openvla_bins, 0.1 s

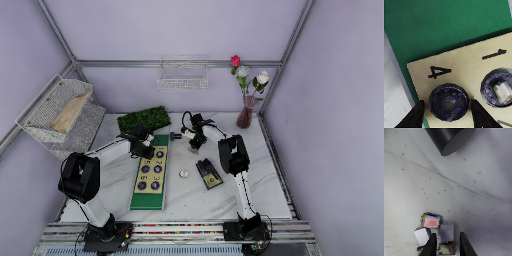R 16 106 1046, -25 49 84, 56 -64 53, 27. L -248 144 958, 9 36 93, 95 24 -19, 57. Camera 897, 0 -63 -77

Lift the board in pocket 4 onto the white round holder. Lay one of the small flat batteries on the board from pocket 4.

128 128 128 128 128 128 74 128 128 128 128 128 128 157
